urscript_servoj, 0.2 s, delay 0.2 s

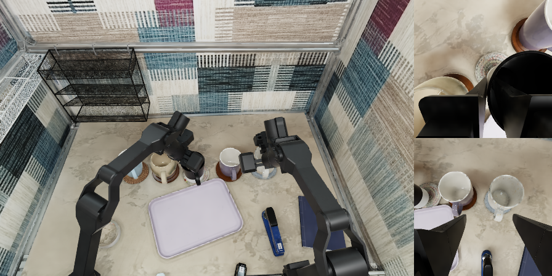R joints 8 85 74 -50 0 0, 360 -254 175, 49 7 -87, 14 -99 0, 70. L joints -32 127 115 -57 5 3, 428 15 103, 25 -27 -93, -60 -80 7, 7. Camera -101 -60 883, 63 -1 -78, -4 -100 -2
servoj([0.1358, 1.4764, 1.2835, -0.8659, -0.0040, -0.0063]) # right
rq_move(47) # right
servoj([-0.5623, 2.2157, 2.0072, -0.9958, 0.0927, 0.0515]) # left
rq_move(234) # left

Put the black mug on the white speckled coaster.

rq_move(46) # right
servoj([-0.5519, 2.3152, 2.0925, -0.9839, 0.0948, 0.0597]) # left
rq_move(255) # left
